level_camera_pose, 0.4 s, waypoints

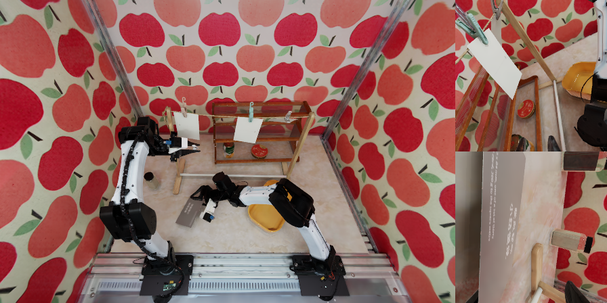R -142 827 385, -89 46 3, -46 -89 3, 62. L -111 510 437, 96 22 18, 4 53 -85, 15. Camera 882, 0 77 64, 100 -1 0
R465707346411546503454411503062 L472627359596522518504553415015

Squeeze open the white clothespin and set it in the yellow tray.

R475702351411546502454411503063 L472627359596523518504552415010
